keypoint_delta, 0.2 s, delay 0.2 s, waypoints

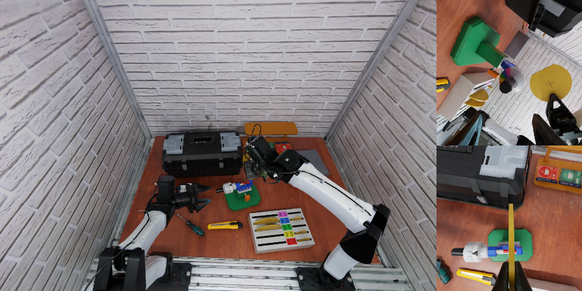R 123 628 424, -17 81 56, 97 4 25, 4. L -56 732 360, 88 31 35, 6 -81 58, 55. Camera 894, -1 76 65, 100 2 0

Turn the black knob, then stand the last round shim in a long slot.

R500500500503500500495500498 L495521521503474499527459469
